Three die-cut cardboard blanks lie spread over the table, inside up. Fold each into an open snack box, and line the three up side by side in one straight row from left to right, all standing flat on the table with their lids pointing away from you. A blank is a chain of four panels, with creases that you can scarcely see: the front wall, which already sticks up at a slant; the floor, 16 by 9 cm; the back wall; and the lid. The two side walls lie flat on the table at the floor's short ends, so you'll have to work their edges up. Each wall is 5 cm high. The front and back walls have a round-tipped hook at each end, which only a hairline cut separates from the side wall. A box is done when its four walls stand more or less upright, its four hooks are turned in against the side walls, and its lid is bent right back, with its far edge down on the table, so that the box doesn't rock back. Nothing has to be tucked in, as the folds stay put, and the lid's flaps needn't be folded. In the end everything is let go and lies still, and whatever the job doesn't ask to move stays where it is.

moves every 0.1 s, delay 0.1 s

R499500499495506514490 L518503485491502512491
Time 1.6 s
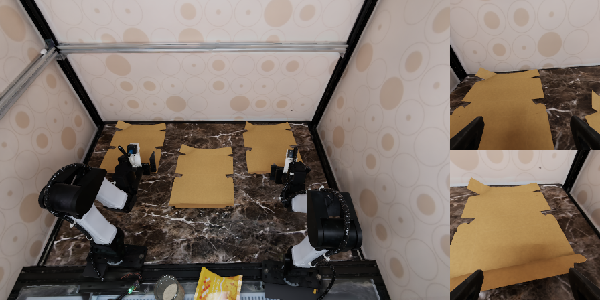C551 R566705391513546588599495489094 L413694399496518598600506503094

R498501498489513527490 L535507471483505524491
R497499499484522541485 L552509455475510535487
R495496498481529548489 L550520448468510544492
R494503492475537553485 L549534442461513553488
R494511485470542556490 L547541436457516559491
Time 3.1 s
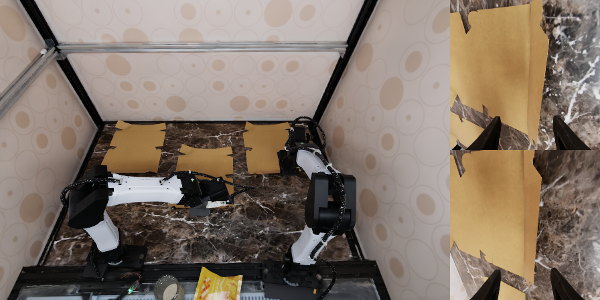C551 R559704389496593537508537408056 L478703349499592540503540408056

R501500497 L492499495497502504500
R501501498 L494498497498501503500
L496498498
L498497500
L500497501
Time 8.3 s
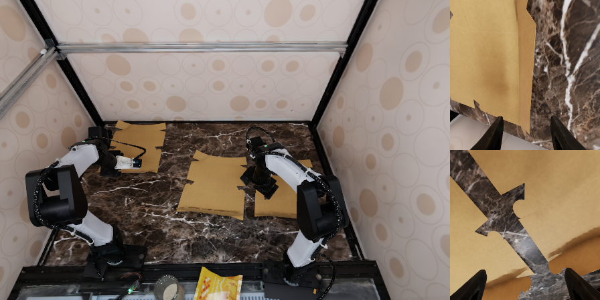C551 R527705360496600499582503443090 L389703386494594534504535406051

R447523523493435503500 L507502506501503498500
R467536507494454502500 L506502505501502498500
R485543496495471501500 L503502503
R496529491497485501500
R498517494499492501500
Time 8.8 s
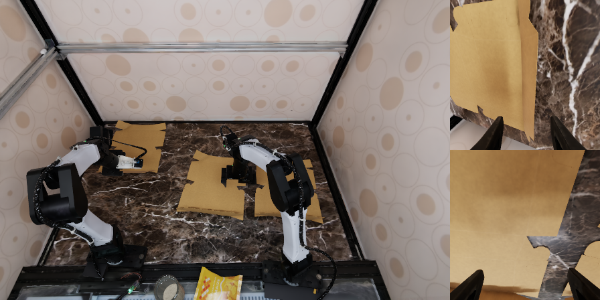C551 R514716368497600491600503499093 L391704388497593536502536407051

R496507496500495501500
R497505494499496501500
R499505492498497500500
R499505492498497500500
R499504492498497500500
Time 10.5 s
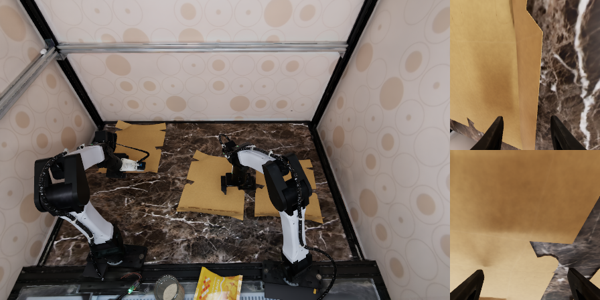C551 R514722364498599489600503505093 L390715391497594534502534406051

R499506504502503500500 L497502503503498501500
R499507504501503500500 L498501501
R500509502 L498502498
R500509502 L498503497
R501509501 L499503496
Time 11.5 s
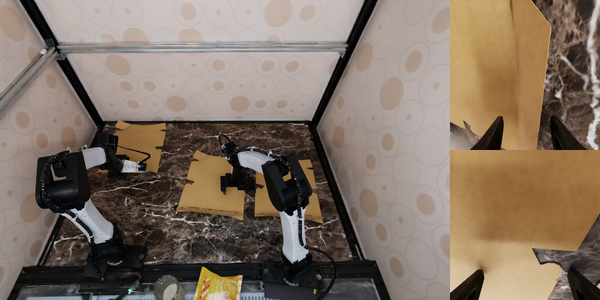C551 R513723365497600491600504504093 L390717392496593535503536407051

R501509501
R501509501
R501509501
R501509501
R501509501
R501509501
R501508501
R501509501
R498507500500502499491 L500502503500500500478
R495505499500502499491 L500504505500500500478
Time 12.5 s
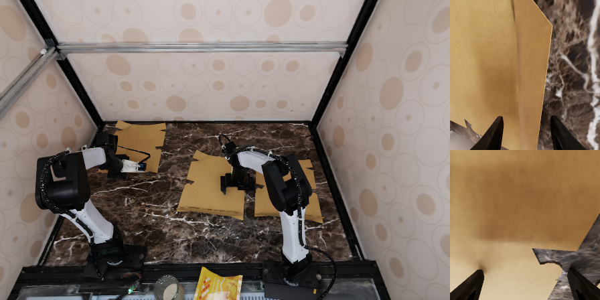C551 R513723365497600491600503504091 L390716392496593536503536407046

R493506499500502499489 L500506501500500500471
R493506500499502499494 L500507496499500500482
R495507501499502498494 L500502503496500500479
R497507501499503498500 L500494512493500500487
R497507501499502497494 L500496512480500500495
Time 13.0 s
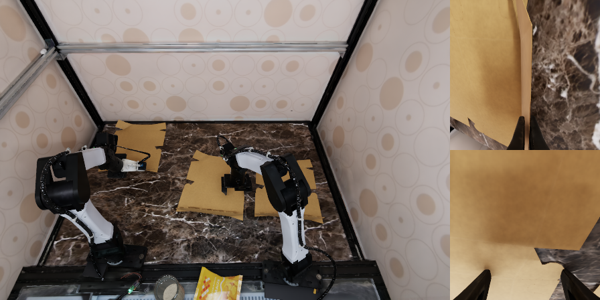C551 R513724364499600492600501504077 L389714395495592539503539408003

R497507501499502497500 L501508501465500499500
R498508501499502496495 L505507487470500499500
R499508501499502496500 L509505469479501499500
R501509501499502495495 L515505445485502499499
R502509501499502494495 L517503440489503499499
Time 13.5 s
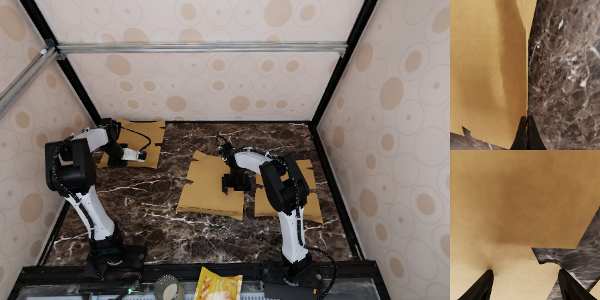C551 R513724365501600492600499504071 L389714398496598518504518402001

R501509500499502490494 L521499435494504500499
R501509499499502486495 L524498433497505500499
R501507499500502480493 L526499429498505500499
R501506499500502476494 L525499432498505500499
R501506499499502473492 L521500440498504500499
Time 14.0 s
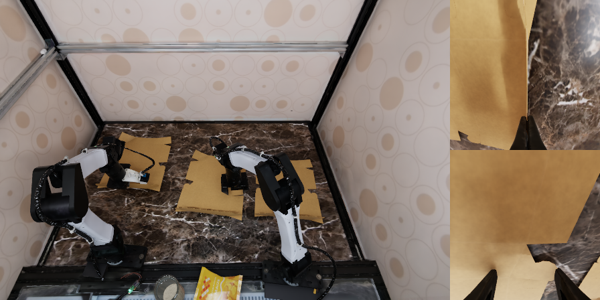C551 R513722365515599492599485504063 L398713370497599513498513401001

R501506498499503473494 L518501445497503500499
R501507496499504476493 L514504455496502500499
R500508496500504480495 L511506463495501500499
R499499498500505491518 L506507476494500500499
R499489500499505501520 L502507484494500500499
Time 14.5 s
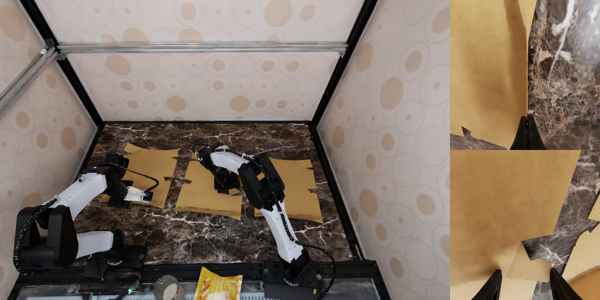C551 R513720365543590494590457506058 L405713354497599516493516401001

R497494501499505514520 L501505490495500500517
R493498502499504525509 L501504491495500500517
R492502502500503532505 L501495492496500500524
R489504504501501535500 L501486493496500500513
R489501507502499526500 L501476494496500500518
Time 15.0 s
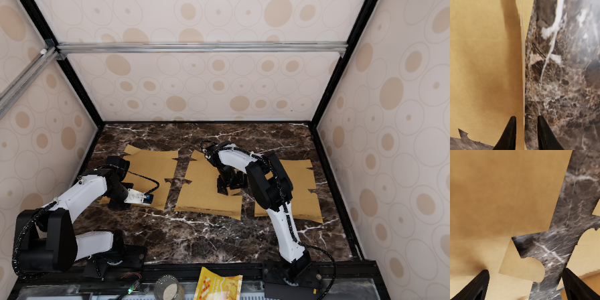C551 R515721363528595489596472502081 L405713351497599514494514401026

R489498509503499517500 L501468497497501500512
R490495510504499509500 L510476505495484499520
R494494506503499505500 L519487510491468497514
R498492505503500503500 L528496518489450496521
R500492504 L530500524488436497514
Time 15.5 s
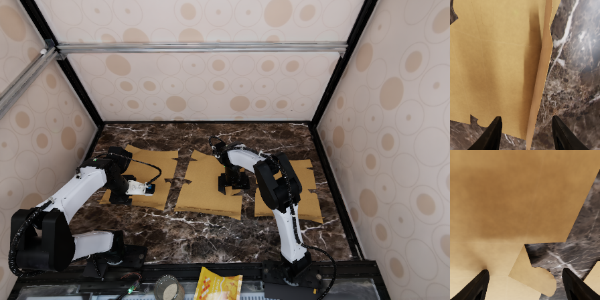C551 R512722365511599489599489503081 L409705355497599512509512401058

R501492503 L532499530490426498521
R501494503 L534498533491419500514
R502497502 L533500532492418502518
L533501530492419504512
L529510525492424505506
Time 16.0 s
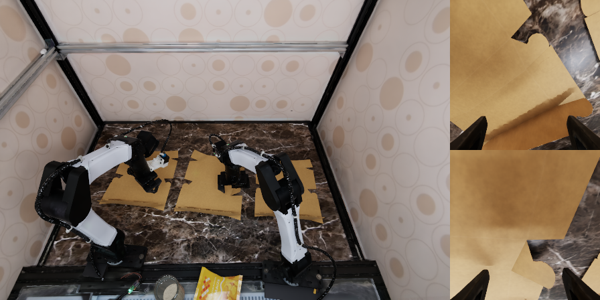C551 R511720365509599491600491503081 L424704368496600498580502440090

L526517522492429506500
L515532510493450505500
L506542502495469504500
L501532497496484503500
L501521498498492502500
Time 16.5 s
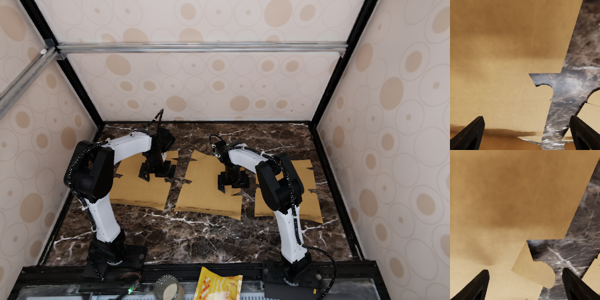C551 R511720365510599491600491503081 L433713375495599489600505502093

L502510501499496501500
L501507499
L500507497497500501500
L500507495496500502500
L500507495497501502500
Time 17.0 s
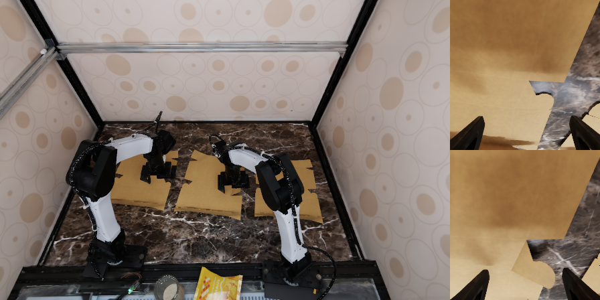C551 R512720365510599491600491503081 L433715375496599490600504508093

L500505496497501501500
L499502497
L498501499
L498500499
hold
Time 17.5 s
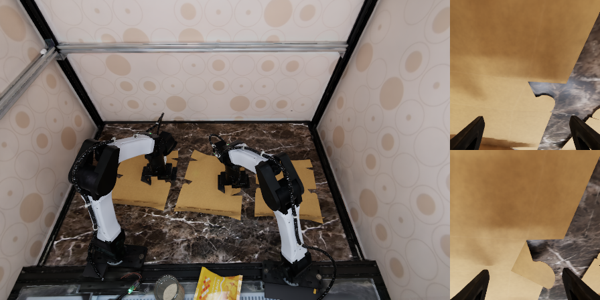C551 R512720365510599491600491503081 L434717375496599488600505507093

hold
hold
hold
hold
hold
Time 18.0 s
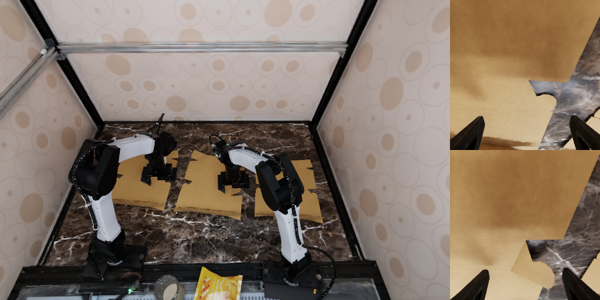C551 R512720365510599491599490503081 L433717374495599487600506507093

hold
hold
R502502504500512508490 L498501505
R504503508501523516490 L495501508
R505501507502521520479 L496505508
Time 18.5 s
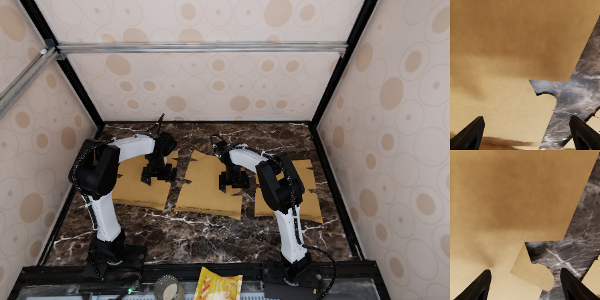C551 R513722366507599490600492498075 L433717374495599486600506506093

R499496508504514521484 L497508507
R490494508505506517473 L500509506
R485496508504501512480 L501509506
R488498506502500508480 L500510505
R492499503501499505489 L500511503
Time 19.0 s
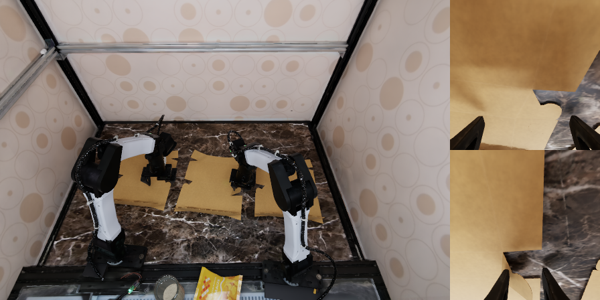C551 R516722368490599493598508482035 L432719375495599485600506506093

R494499501500499504495 L500511502
R494499500500499503500 L500510503
R494499500500499503500 L500507504
R494499500500499503500 L500507504
R494499500500499503500 L500507503
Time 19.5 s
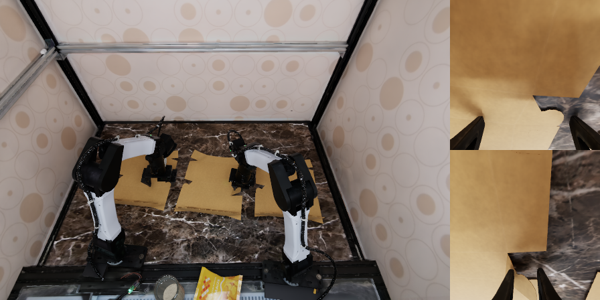C551 R515722368489599493598510482027 L432721375495599485600506506093

R495499500 L500507503
R497499500 L500507503
R498499500 L500507503
L500506503
L499506502
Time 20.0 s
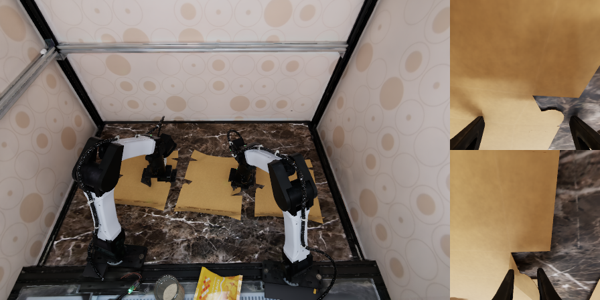C551 R514722368487599493598512482027 L432721375495599485600506506093

L499506502
L500506502
R504499500500503499483 L496506502501500501491
R508499499500506498483 L492505501501500500491
R501492501499509494480 L490505501502499500489
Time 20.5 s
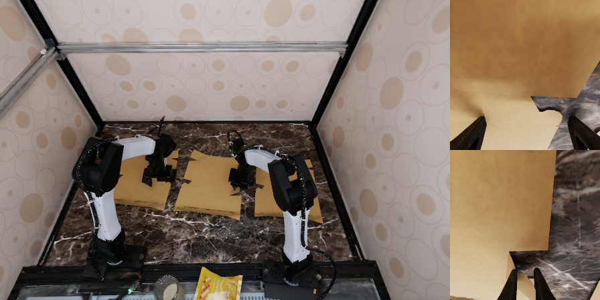C551 R513721368485599494598513482016 L433721375497599485600504505087

R497491501496513488488 L488506501502499501494
R494493502493513481494 L490506501502499501493
R490500500490512478500 L491507501501499500500
R502506501491507483500 L493507501501499499495
R521508499493503487500 L494507500
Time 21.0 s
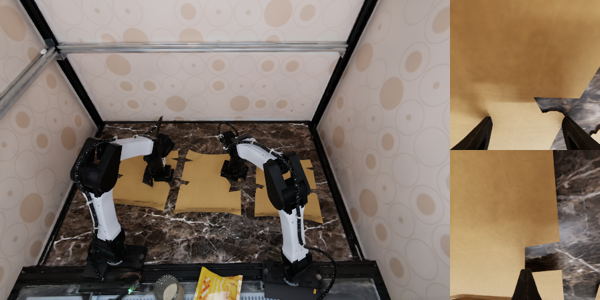C551 R506715373492600495596507473001 L432721375499599486600502506075

R527507495494502490517 L495508500501499498494
R523505497496502492517 L496508500501499498495
R514498496496501493524 L497509499500499497494
R510491495497500494513 L497509499500499496495
R507482496497500495518 L497509499500499492492
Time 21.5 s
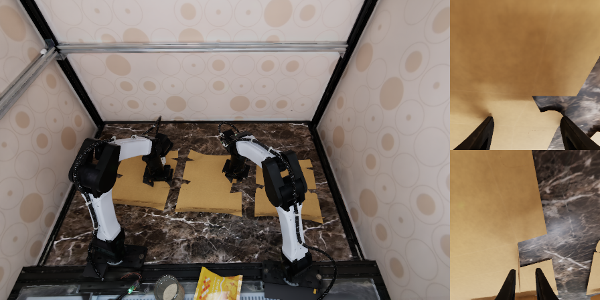C551 R511715373497600491595500470026 L432721375502599486600499506071

R507475498498499495512 L496509498500499488494
R506478477505494497540 L496508498501500483492
R506485455511488498535 L496507498501500479493
R505489437517483498535 L495507498500500477491
R497488445524480501519 L495507497500501477494
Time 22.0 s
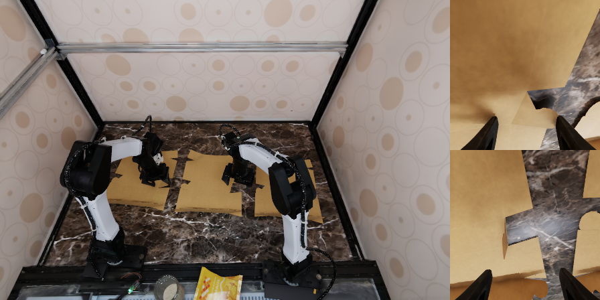C551 R514710362499600493597499476080 L433719376524596488597477508061

R494492475520486501509 L494508497500502482493
R496496500514493500500 L493509496501503486495
R497501515508499499500 L495500498501504497517
R500504511505500497500 L496490500500504506519
R503505506502500496500 L496493501500503519519
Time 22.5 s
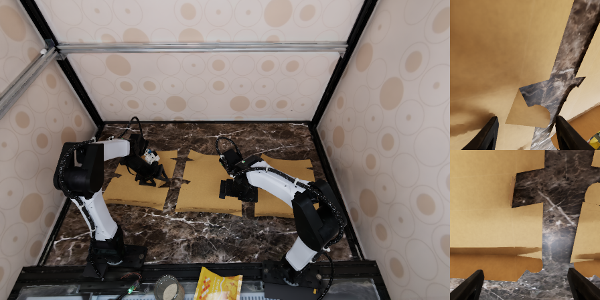C551 R512706351494599510599507492093 L433717376547588490588454508067

R504505505501500496500 L493498502500501528509
R504505503500501496500 L497501502500499530505
R503504502 L496504502500498531500
R501501501 L492504503500496523500
L490502502500495515500
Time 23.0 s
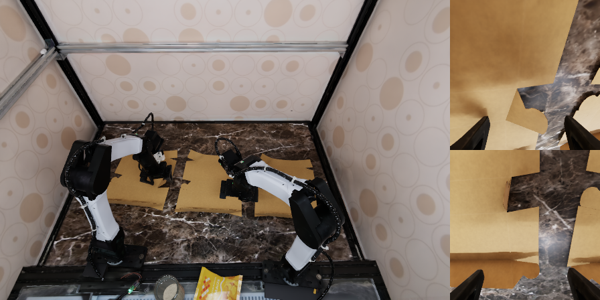C551 R513708351498599511600503491093 L434718376518598487598482503081

L490498502500495508500
R499499501 L493496503501496505500
R499499501 L496495504501497503500
R499499501 L497495504501498502500
R499499501 L499496504
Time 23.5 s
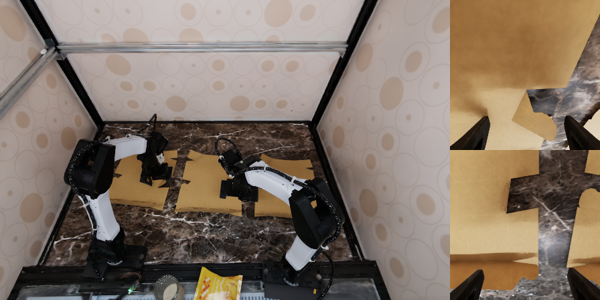C551 R513708352498599511600503491093 L432719376509599487599491506081

R499499501 L499497502
hold
hold
hold
hold
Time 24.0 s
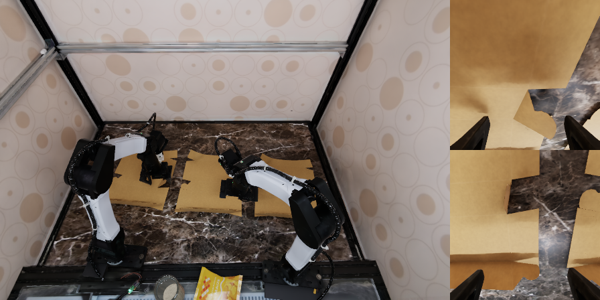C551 R513708352498599512600503491093 L432718376509599487599492506081

hold
R493517501500498501500 L503501504501511508490
R487534503500497501500 L505502508501521516490
R489542501500497500500 L506503507501520519479
R492541497 L505505501501514520484
R495528497 L498505496500506515473
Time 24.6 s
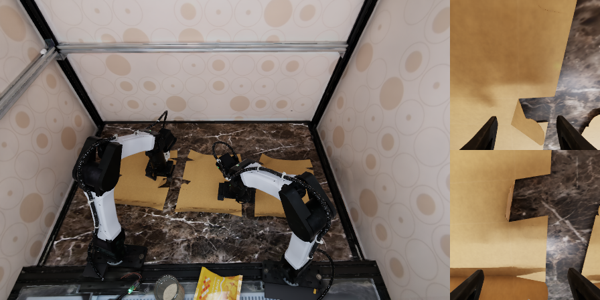C551 R511717353499599511600502492093 L434718380495599489600504492060

R495519500 L494505497499502510480
R495515499 L496504499499501505480
R496515497 L499504499499501503489
R498514494 L504503498499503501478
R499512493 L507503497499506500482
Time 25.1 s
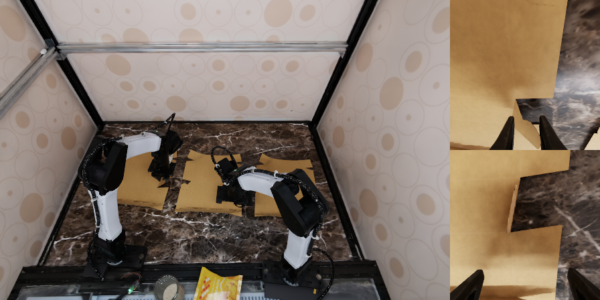C551 R509723354497599512600504493093 L434718380486599490599513489023

R500510493 L500496499498510496481
R501508493 L494490501497513491486
R498507492498499499490 L488492503495514486491
R496507491498499499491 L487495503494513482495
R496507491498499498490 L509498496495511485500
